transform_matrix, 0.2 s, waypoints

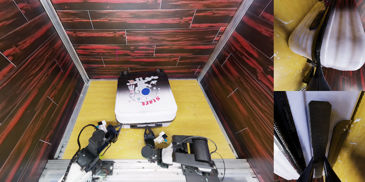R 215 -8 71, 99 10 -12, -11 -2 -99, 23. L 209 166 132, 77 -52 -36, 31 -18 93, 0. Camera -46 58 797, 63 0 -78, 0 -100 -1
right matrix: 0.098 -0.114 0.989 0.215 -0.995 -0.022 0.096 -0.008 0.011 -0.993 -0.115 0.071; gripper: 0.023
left matrix: 0.553 0.311 0.773 0.209 0.833 -0.180 -0.523 0.166 -0.024 0.933 -0.358 0.132; gripper: 0.000

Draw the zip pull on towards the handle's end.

right matrix: 0.098 -0.113 0.989 0.215 -0.995 -0.022 0.096 -0.008 0.011 -0.993 -0.115 0.072; gripper: 0.000
left matrix: 0.398 0.345 0.850 0.216 0.917 -0.128 -0.378 0.172 -0.022 0.930 -0.367 0.131
